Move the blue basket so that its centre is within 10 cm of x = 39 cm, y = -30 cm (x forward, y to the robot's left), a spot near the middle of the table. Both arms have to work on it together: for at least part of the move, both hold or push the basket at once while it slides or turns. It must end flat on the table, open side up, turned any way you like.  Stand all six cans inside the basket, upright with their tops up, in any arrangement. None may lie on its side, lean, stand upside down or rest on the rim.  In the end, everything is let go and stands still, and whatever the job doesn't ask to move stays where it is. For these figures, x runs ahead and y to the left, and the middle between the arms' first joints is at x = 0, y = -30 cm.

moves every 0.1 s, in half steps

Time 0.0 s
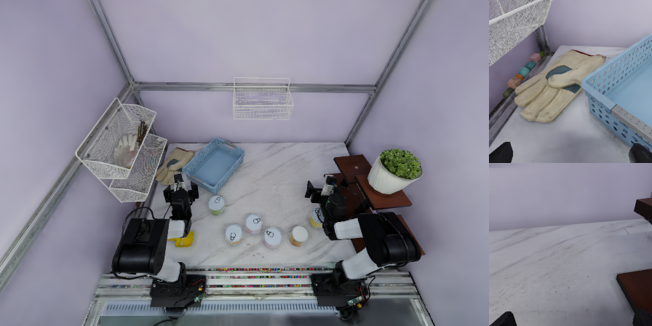C551 R590693381504519598600504495088 L430694378467527591594513531089

L503498501495496498500
L505496502492494496500
L509488507482484491495
L509472514478476486495
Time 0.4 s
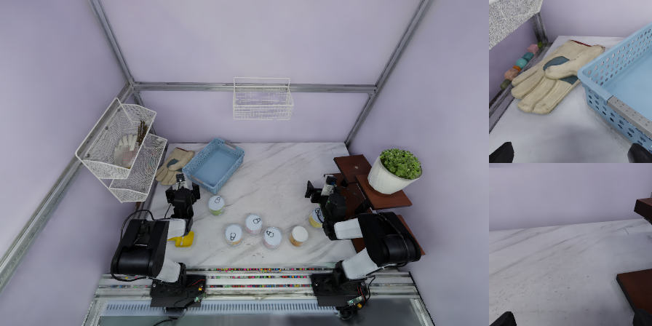C551 R590693381504519598600504495088 L432695379466533588594513531086

L510468516471468483493
L504484505462464481495
L502506493455462480493
L499518485450462479495
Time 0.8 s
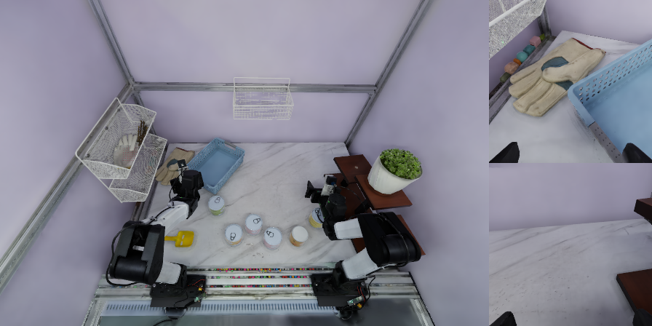C551 R590693381504519598600504495088 L436686385460547579591507542078

L500526483448462478494
L502528480447462476500
L505524477449462475493
L507520477451462475495
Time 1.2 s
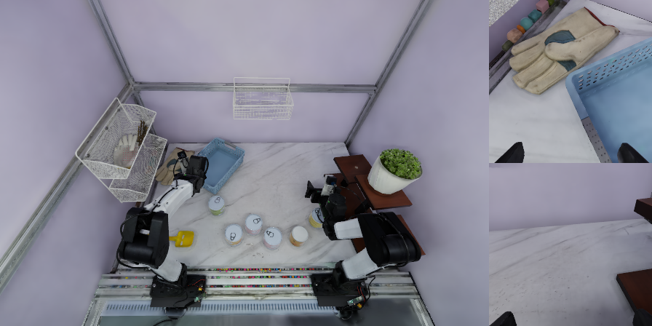C551 R590693381504519598600504495088 L438687388456566561584505555070

L510520475455464473493
L514522474454466471495
L518522473455468469493
L519520474457468466495
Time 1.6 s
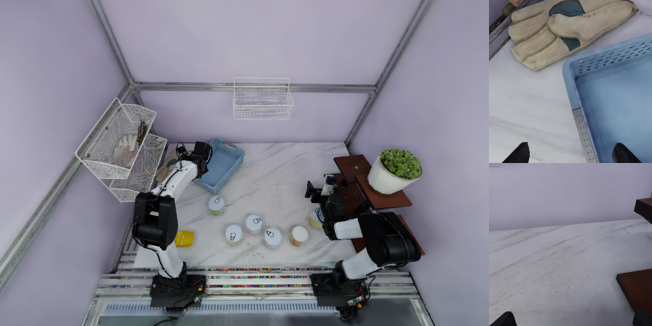C551 R590693381504519598600504495088 L442687390460581542575504566062

L519520474458468464493
L519520474458468464495
L516520473460468463493
L515520471461470467495
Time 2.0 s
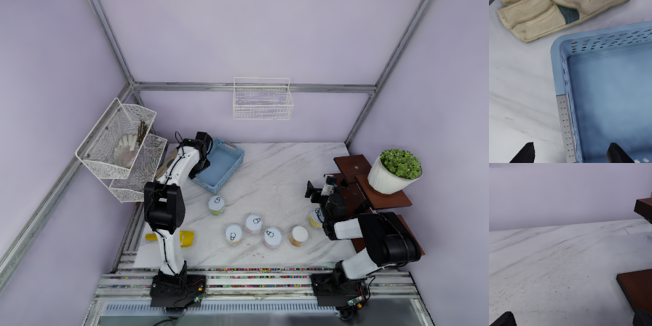C551 R590693381504519598600504495088 L446688393471592525566500575054

L512518468467476473500
L510516469471480476500
L509514471473480478500
L508512480475482477500
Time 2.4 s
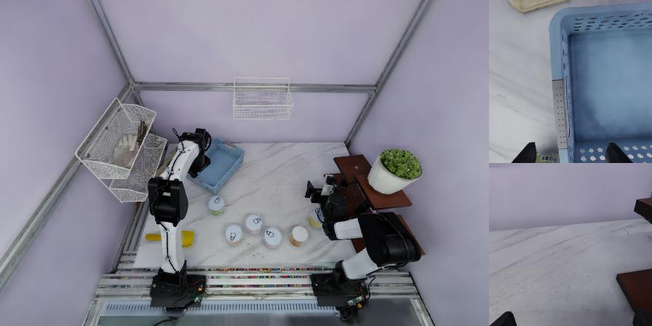C551 R590693381504519598600504495088 L448690393481597514559499581053

L506512481476482479494
L505514479476484481494
L502510476481488488500
L500506475485492493500
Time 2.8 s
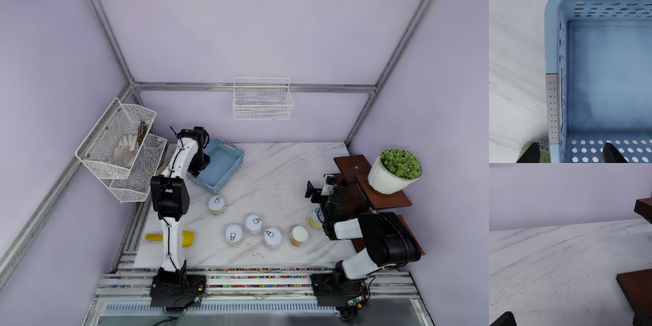C551 R590693381504519598600504495088 L450691393489599508554499584047

L498504475486494496500
L495502479489496499500
L493502481489496499500
L492502484490496501500
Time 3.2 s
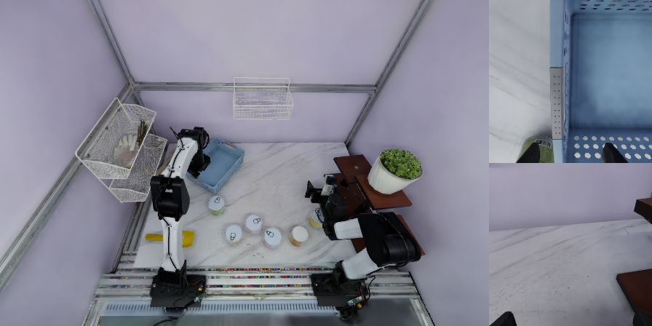C551 R590693381504519598600504495088 L450691392490599506554500584047

L493502486492498501500
L495504491494498500500
L495504493
L499502496
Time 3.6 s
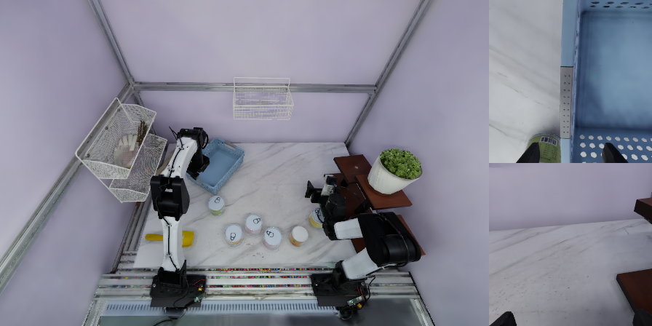C551 R590693381504519598600504495088 L449691390490599502552503585047

hold
hold
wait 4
R494498506498498501500 L492508503
R485496512496496499500 L482518504503502501500
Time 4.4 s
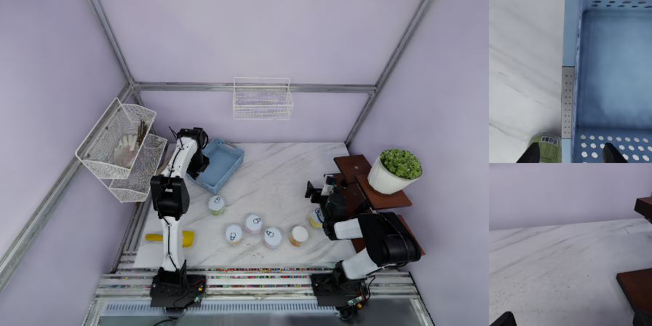C551 R590694381504520598600503495088 L449692390490600502552503585047

R477492519494492500500 L478544503
R471484527494490500500 L476566504
R456476537489484499493 L482560508504504501500
R442474541487480498493 L489544517511506501500
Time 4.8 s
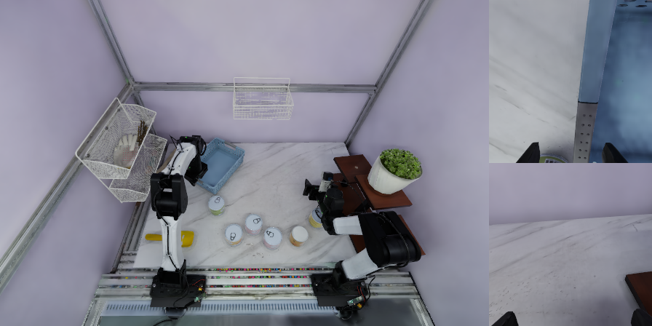C551 R586693386501525597600503498084 L445703389490599498551507586047

R433474546482478498492 L494526519513506500500
R430482543480476496500 L494516515511504501500
R430492541475476496494 L496502512508504499460
R432500541475476494500 L496496508506504500460
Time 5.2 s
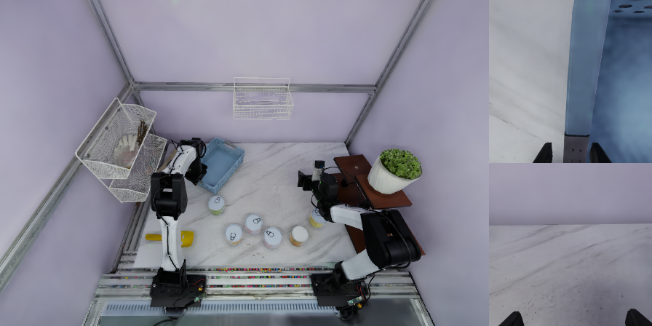C551 R578688393492530595600503507077 L445707391490600500552505585028

R430510541472474493494 L497494503504504501473
R430516541470474493495 L497494499503502501490
R429516539470474493493 L497494499503502501490
R428512537472474493500 L497494499503502501490
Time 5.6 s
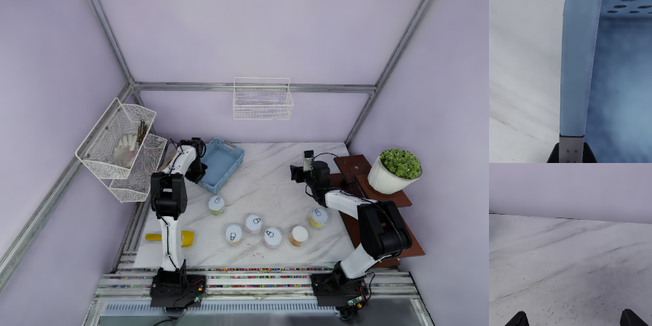C551 R567687403481542589598502520068 L445707391491600501553504585012

R428514537473474490494 L504490499
R428516537473474490500 L512484498
R428518537473474488494 L535484496503508501490
R430518535473474488500 L556484496503512501490
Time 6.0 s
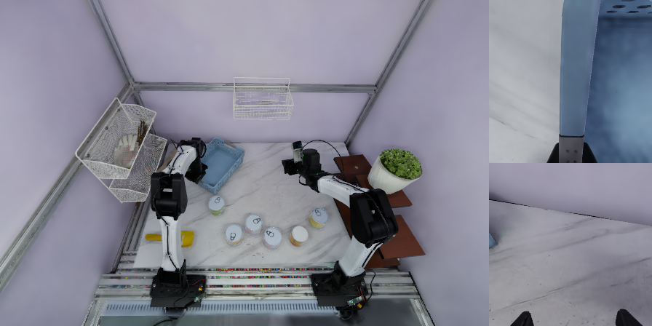C551 R556687411474552581595501530061 L446707391491600502553504585012

R431518532475474488494 L580484493503520501490
R430520531475474488500 L596484490503528501490
R450522515480480490500 L573484490503522501490
R450524515480480490500 L561484487501526502490
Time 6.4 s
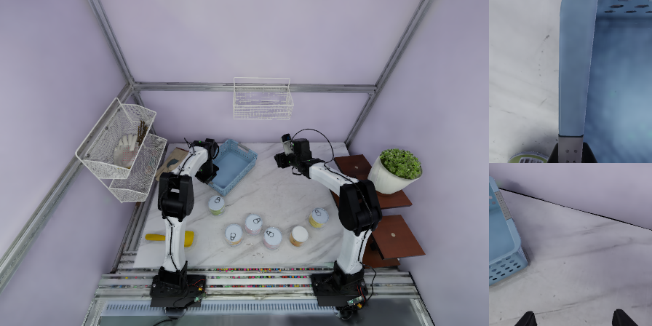C551 R548688418469560573592500539057 L459707390491600503563503578012

R448524516478478491500 L553484488501530502490
R457514517485482493500 L538486489501524502490
R454516514485482493493 L538486489501528502490
R458520506482482491493 L538486487501528502490
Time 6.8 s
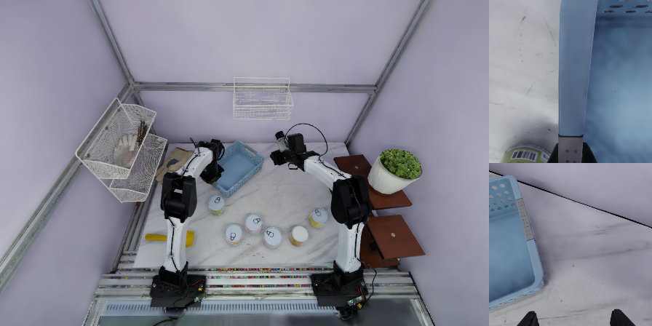C551 R543689421466565568589500545054 L464707390492600504569503573012

R457514515485482493500 L533486486501528502490
R461516509485484493500 L531486485501528502490
R468520500485486494500 L525486487501524502490
R470518500487488494500 L521486486501522502490
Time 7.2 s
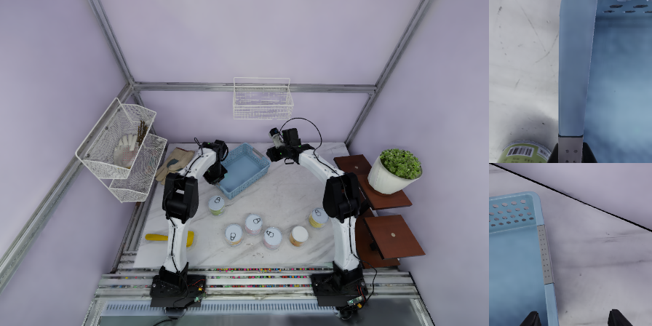C551 R538690426464570562586500550050 L468707389493600505576502564011

R476518498490490495500 L517486488501518502490
R476514498492490496495 L515486488501516502490
R477514500492490496495 L513484489501514502490
R473512503492490496500 L513484487499514503490
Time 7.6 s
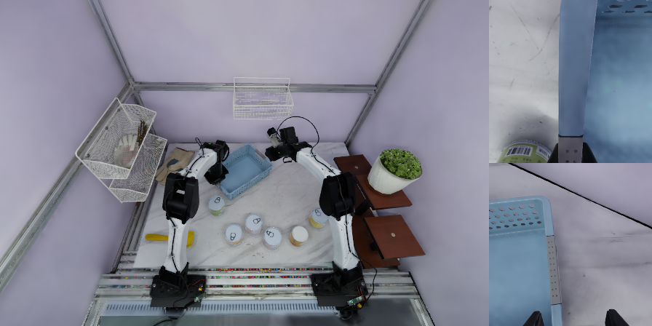C551 R536691427464572559585499552046 L469707389493600506579502561011

R473510503492490496500 L513486487499512503490
R478512497493490498500 L511486488499512503490
R484512491493492498500 L511486488499510503490
R489512491494494500500 L508486487499510503490
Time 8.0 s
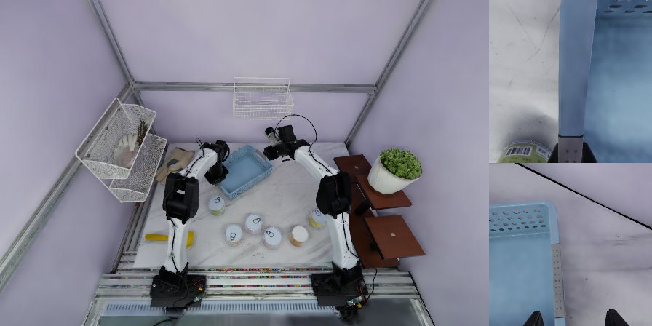C551 R534691428464574557584499554046 L470707389493600506580502560011

R487508494496494499500 L508486487499510503490
R486506496 L506486487499508503490
R488506496 L503488490
R488506496 L499492496
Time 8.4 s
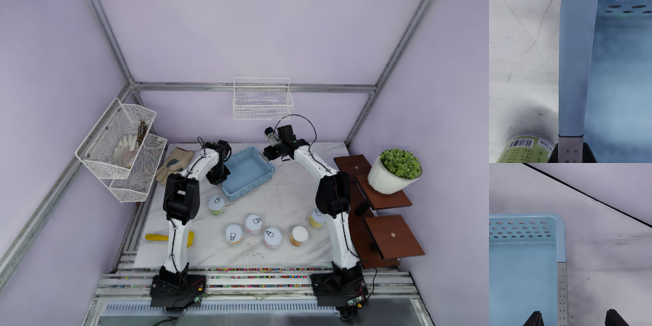C551 R533692428463574556583500555046 L471705387493600506583503556011

R492504496 L496496499
R495502498 L496498501
hold
hold
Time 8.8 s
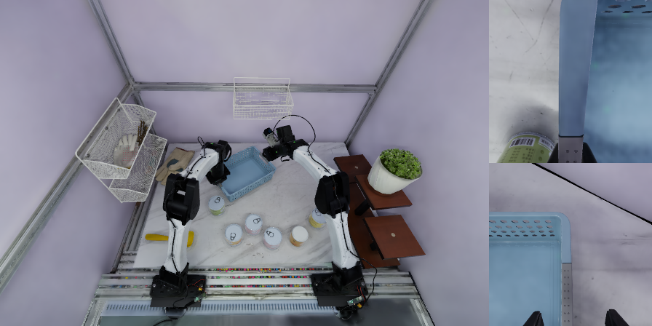C551 R532692427462575555583500556046 L471705387493600506583503556011

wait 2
R494506502
R485514501500502500500
R482540504
R482562508
R489572512
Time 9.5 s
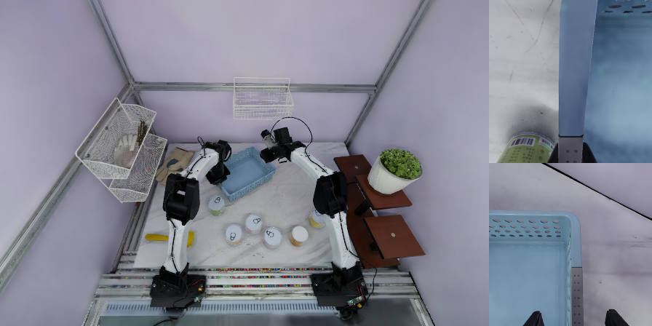C551 R529695427461575554582500558046 L471705387493600506583503556011

R498574513500506500500
R502552512503508501500
R502530512504508501500
R502512512505506502460
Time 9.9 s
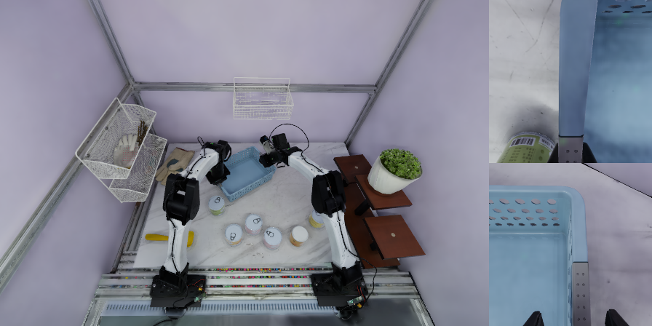C551 R529705427462576553582501558036 L471705387493600506583503556011

R502506512504506501460
R503508509503506501474
R499510504503504501489
R499510504503504501489
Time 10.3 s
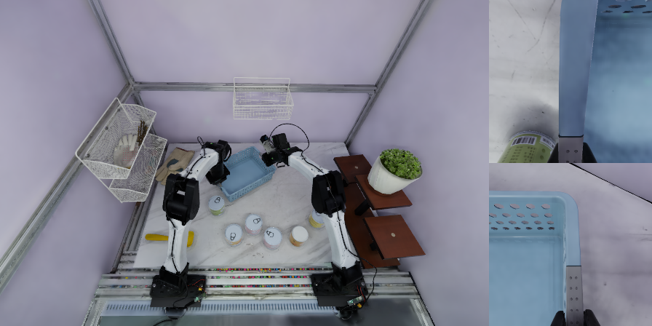C551 R529705428462575554582500557012 L471705387492600505583503556011

R499510504503504501489
R501510504
R501508502
R503508501
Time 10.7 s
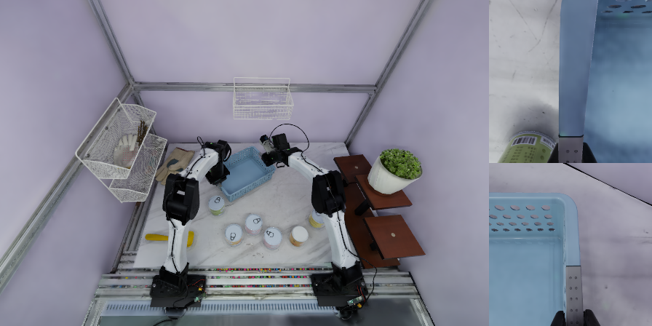C551 R529705428461574555582501557012 L471705387492600505582503557011

R502508499
R509504495 L505502502
R516500492499506498490 L509502501502504499490
R533500478499512498490 L518502498502508499490
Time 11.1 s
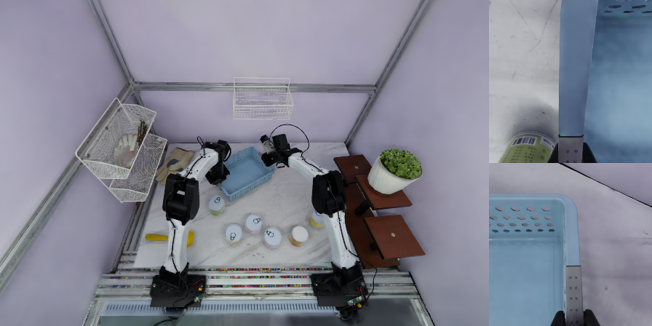C551 R529704428461573556583501556012 L471705387492600506582503557011

R549500464497516497490 L526500495502514499490
R567502443494524496490 L535502490500522500490
R576502431494528494490 L538502489499526498490
R563502444494524494490 L531502491501522497490
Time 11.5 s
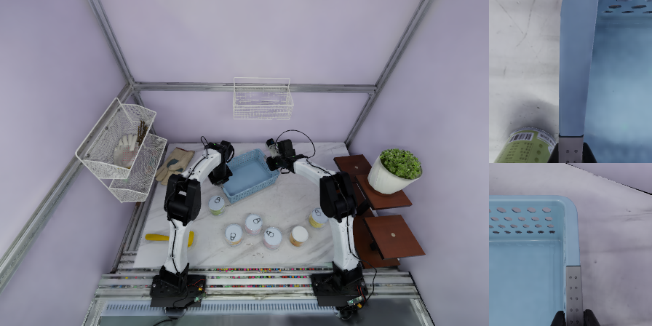C551 R536705421466572561588501548012 L475704386492600506587504548011

R559500439494526494490 L529502492501524497490
R559500433494528494490 L527502493501526497490
R554500437492526494490 L525502493501524497490
R555500432492528494490 L525502493501526497490
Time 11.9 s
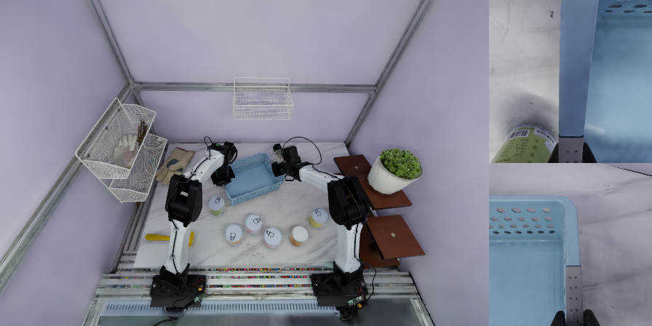C551 R542705413472572564592501539012 L477704385493600506592504539011

R553502427494530494490 L523502494503530497490
R549502432494528494490 L521502495503526497490
R551500427494530494490 L523502494503528497490
R554500422494532494490 L527502497503530497490
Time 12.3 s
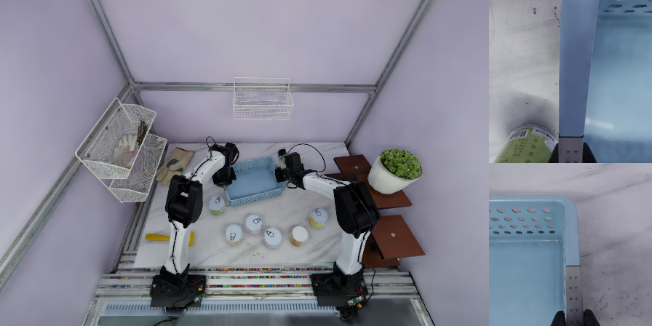C551 R547705404480572567596502527011 L479704383494600507596504527011

R549500432494528494490 L525500498503526497490
R546500437492526494490 L527500497503524497490
R542500443492524494490 L525500498503522497490
R541500448494522494490 L523500498503520497490
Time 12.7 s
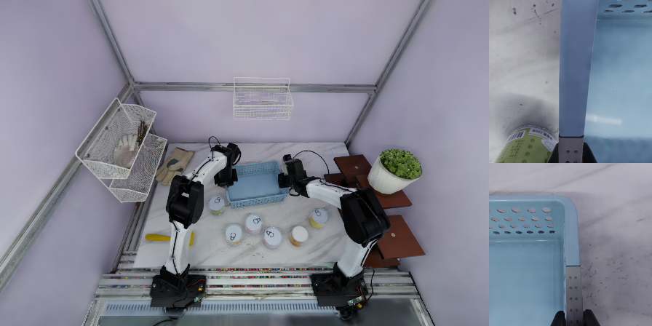C551 R552705396487572568599502517011 L482704383495600507598504517011

R539500453493518492490 L523500498503518497490
R529500469493514492490 L519500500502512495490
R526500476493510492490 L515500501502510495490
R523498481493508492490 L515500499501508496490
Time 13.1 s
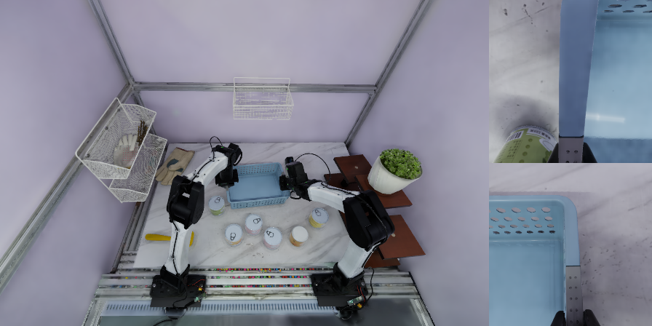C551 R553705394489572568599502514011 L483704383495600508599504514011

R523498481493508492490 L515500499501508496490
R523498481493508492540 L515500501502508495540
R523498481493508492540 L515500499502508495540
R520498485495506493538 L513500500501506496540
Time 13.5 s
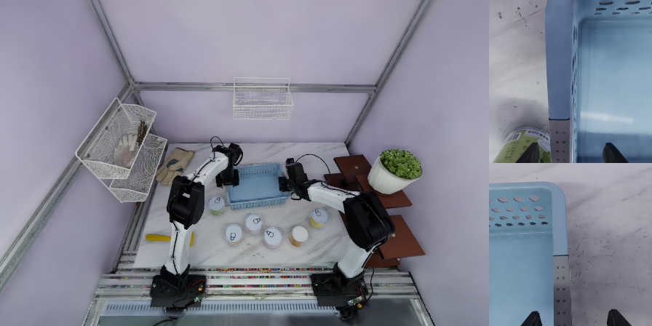C551 R555706391494575566599499511051 L484704383496600509599503511051

R511488494501502497511 L506502498499502498512
R501484502504500501506 L501506497499500498507
R498486505 L499506498
R496494506 L497506499
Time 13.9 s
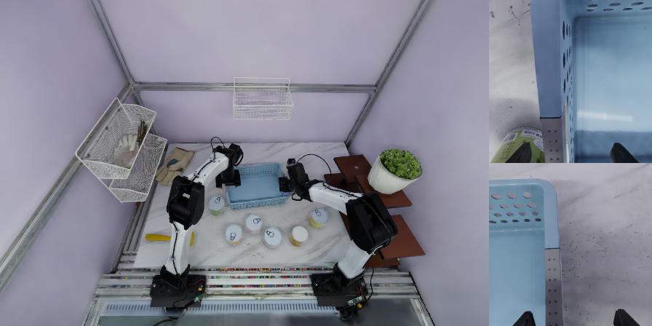C551 R556705390495575566600498509059 L485704382497600509599502510060

R496496506
R496496506
R496496506
R496480506 L498484501
R496462506 L500470500
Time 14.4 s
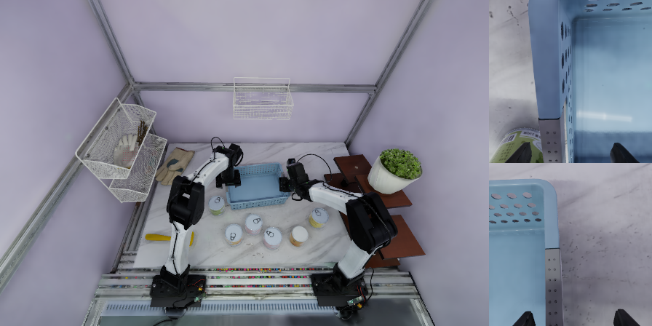C551 R556705390495575566600498509059 L485704382497600509599502510060

R511436477501498502500 L509444482501508502500
R527414450499498503500 L520424466503520501500
R541426429496498501528 L525430449503528501528
R545458415491496499528 L529444443504532501528
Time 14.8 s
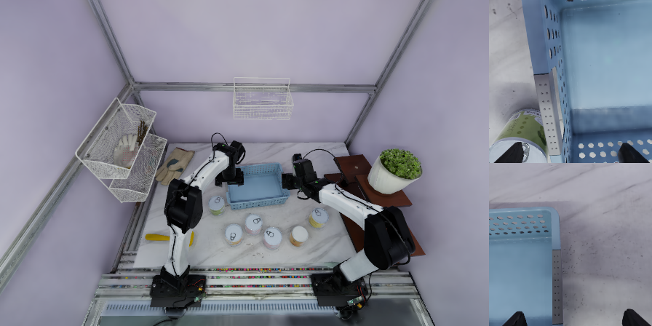C551 R559689385493571570600501510079 L488694378499599512600501501080

R553502408482496496515 L525464445503532501516
R539526429479496495500 L513490457499524504500
R537526430482494496500 L514500461499524504500
R537522428484494497500 L517502458499526503500
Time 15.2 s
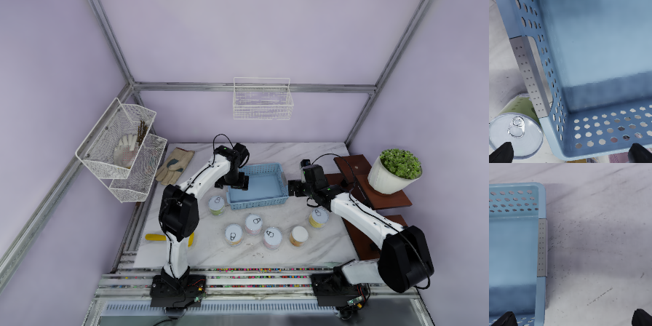C551 R566689374493574567599500510086 L491691370500599512599501488088

R546520414484494497500 L523496452503530501500
R535514435489496498500 L522490467504524501500
R532518434489494498500 L525492468506524498500
R535526429486494496500 L526498466506524498500
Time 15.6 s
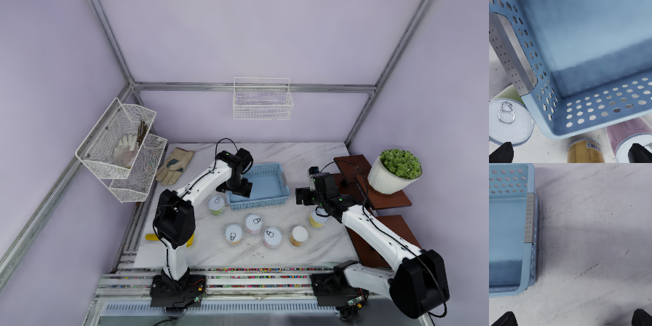C551 R572688364493575566599500511086 L494689363502599514597501475088

R545532415484494497500 L529504454504528501500
R534522433487494498500 L524502466504524501500
R532524434487494498500 L527502467504524499500
R532532428484494497500 L528504465506526498500
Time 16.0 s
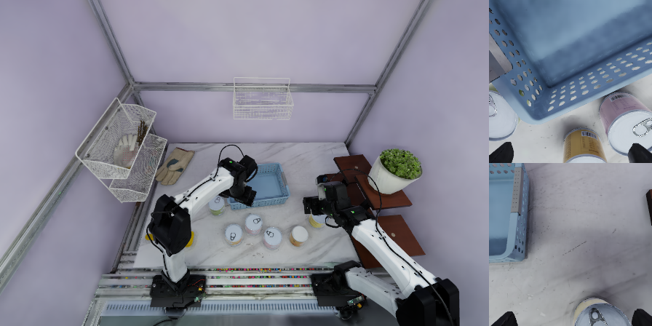C551 R578689354493576565599499511086 L497690356504599514593502463088

R539538417482494498500 L529508454504530499500
R537534417482492498500 L539506442506538498500
R530532426483492500500 L543506441507538495500
R518534441483492500500 L535508454505532496500
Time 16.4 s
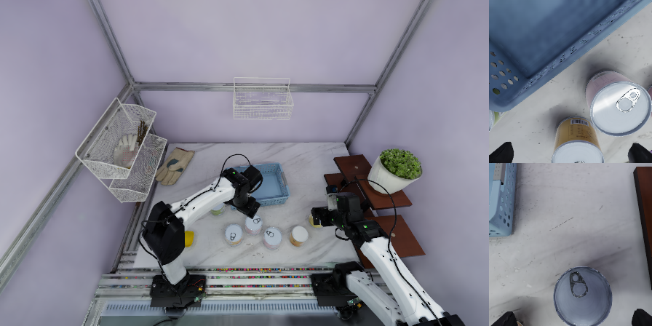C551 R585691344494577563599499510086 L502691345507599515584502446088

R505532460483492500500 L532508464505528496500
R498526475485492499500 L528508471505524496500
R495520485487494500500 L526510472503522497500
R496520489490494501500 L524508473503520497500
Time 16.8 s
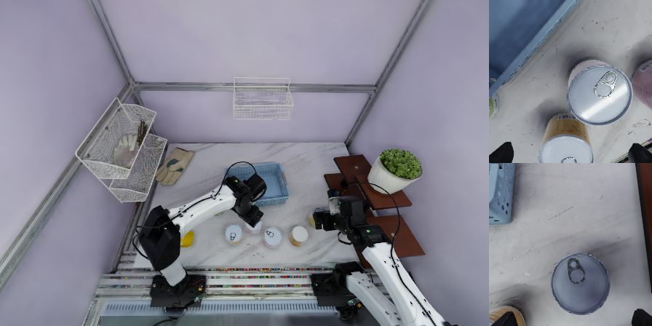C551 R586692341494578562599498512086 L505692339510598516577502436088

R497518491490496501500 L521506482503514497500
R497518491490496501500 L516506486503512497500
R497516492492498501500 L515506488501510497500
R498510494 L515506488501510497500
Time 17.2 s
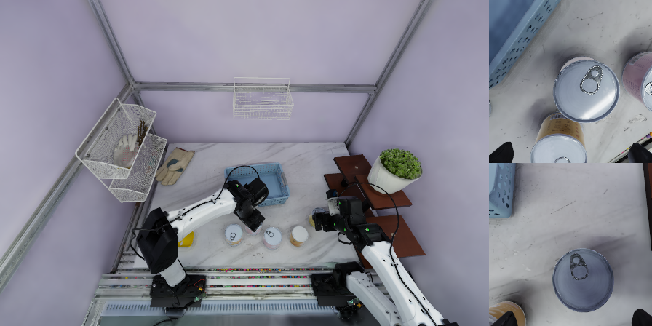C551 R585693340492580559599499514086 L507692336512598516573502432088

R499506496 L516508486501510497500
L516508486501512497500
L513506489501510497500
L511502496501506497500
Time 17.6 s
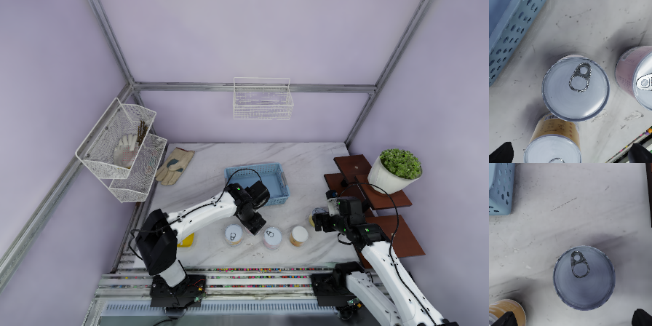C551 R585694340492581558599499514086 L508693334514598516570502429088

L508502499
L506502500
L506504500
L506504500
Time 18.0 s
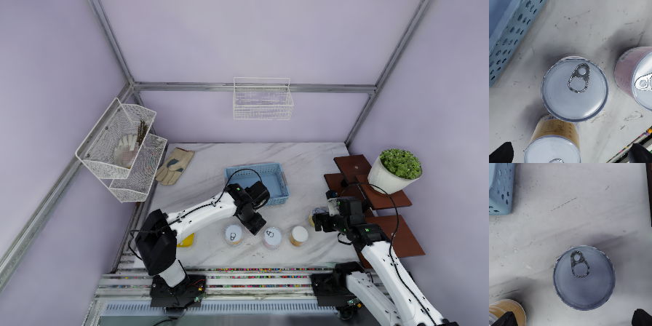C551 R585694340492581558599499514086 L508693334514598516570502428088

L506504500
L504504499
L502504499
L500504500
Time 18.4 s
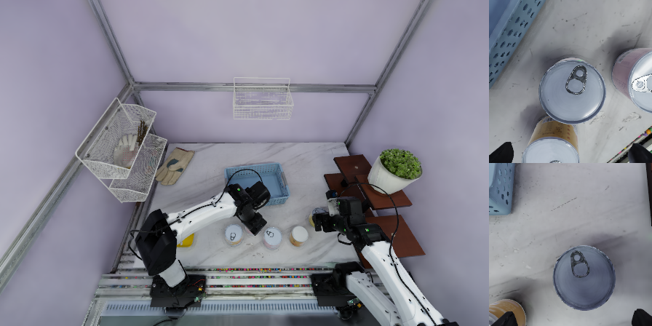C551 R585694340492581558599499514086 L509693334515598516569501428088

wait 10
L506506506
L513508513
L517508519
L523502524
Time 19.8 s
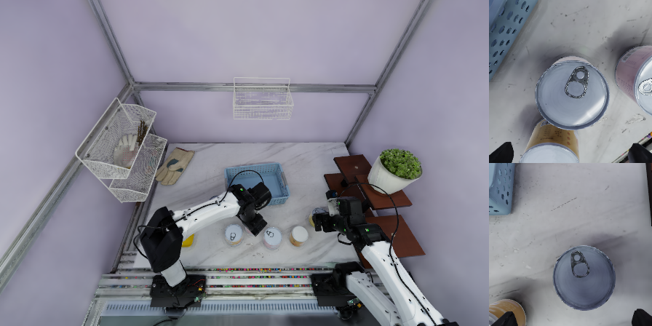C551 R585694340492581558599499514086 L510696334512598514569502428088

L522490522505500496500
L519484517504500494500
L513482513504500494500
L510482511504500494500
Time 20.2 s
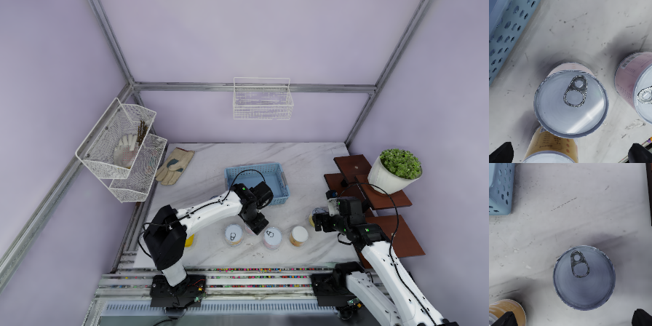C551 R585694340492581558599499514086 L511697335512598514569502427088

L510484511505500496500
L510484511
L510498511
L507516508
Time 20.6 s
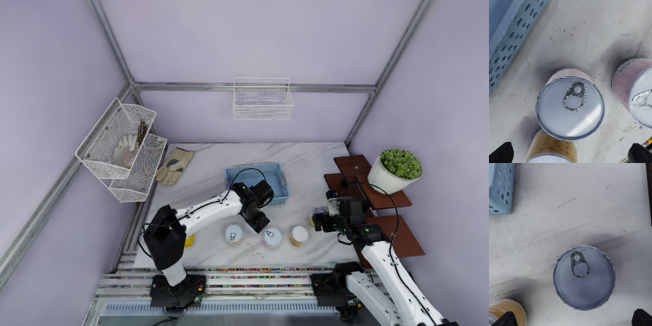C551 R585694340492581558599499514086 L512695337515598516569502427088

L508546510
L508572510
L505582509
L506576511
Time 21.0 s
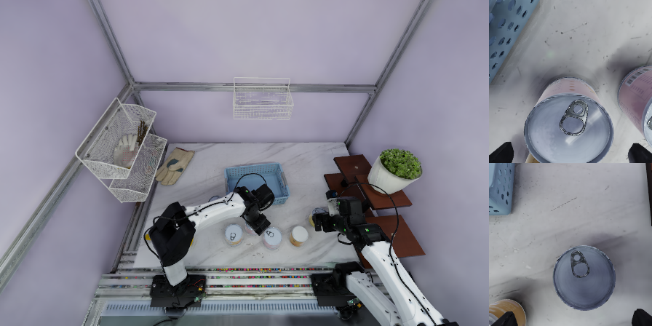C551 R585694340492581558599499514086 L514704338514598515568502427088

L506550511
L503534509
L500522506
L495518504
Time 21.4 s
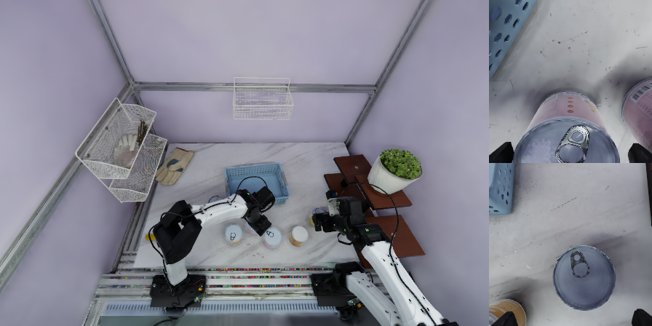C551 R585694340492581558599499514086 L516708339516597517568501427088

L491516499
L489516498
L486516496
L486516496
